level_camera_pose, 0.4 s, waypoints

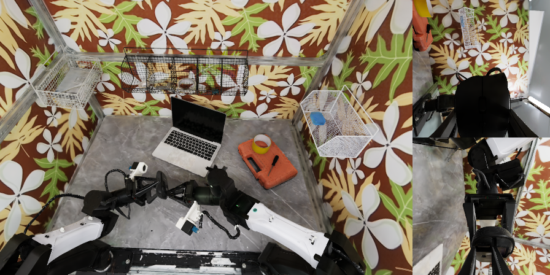R -111 633 257, -97 22 12, -23 -97 -3, 19. L -155 630 289, 95 -22 24, -22 -97 -4, 56. Camera 888, 0 79 61, 100 0 0
R472658314403522512477403497019 L461658322595478524478403496056

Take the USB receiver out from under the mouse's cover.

R471659314403522512477403497018 L461657322594478524478403496046
